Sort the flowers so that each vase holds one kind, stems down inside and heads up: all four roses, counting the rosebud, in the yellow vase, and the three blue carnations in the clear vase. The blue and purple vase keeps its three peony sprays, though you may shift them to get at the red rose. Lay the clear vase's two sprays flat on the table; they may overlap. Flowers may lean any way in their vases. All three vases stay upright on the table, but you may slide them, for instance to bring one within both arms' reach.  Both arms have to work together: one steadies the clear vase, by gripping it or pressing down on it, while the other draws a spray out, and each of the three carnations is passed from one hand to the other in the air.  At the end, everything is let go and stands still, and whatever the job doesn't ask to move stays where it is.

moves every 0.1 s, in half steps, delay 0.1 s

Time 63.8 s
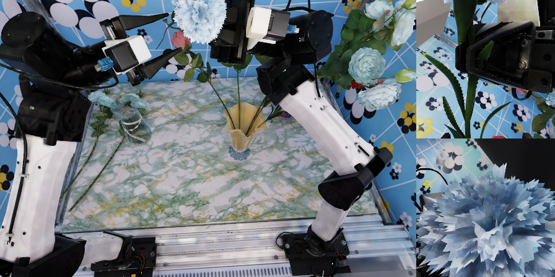C558 R485549333415458468512426566004 L487558337591482538535582455051

R492512508490496491496 L509494519498490500500
R492510508492498494496 L501494512498492500500
R494508508494500496496 L498494506498492498500
R496504504 L498494504498494498500
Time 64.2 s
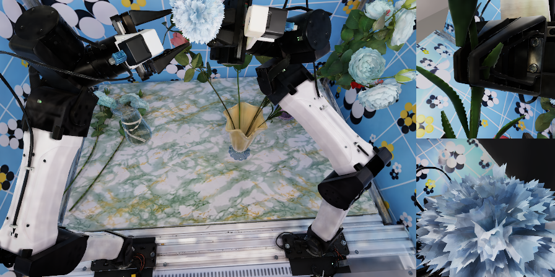C558 R484550333414459468509427568004 L489558339590483541536582456051

L498494502
L498494500
L498494500
L498494498
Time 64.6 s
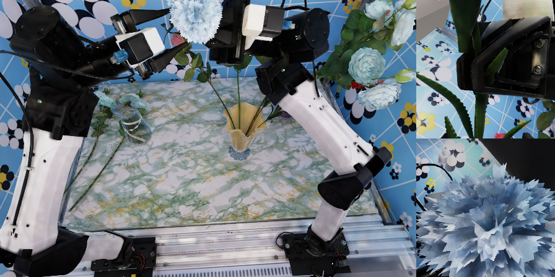C558 R484551333414460469508428569004 L489558340589483542537582456051

L498494498
hold
hold
hold
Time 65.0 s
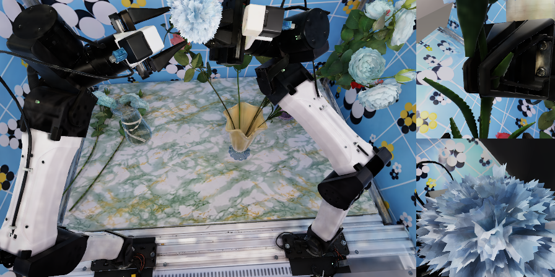C558 R484551333414460469508428569004 L489557340588483543537582457051

hold
L500500500500500500460
L500500500500500500460
L500500500500500500466
L502500500500500500487
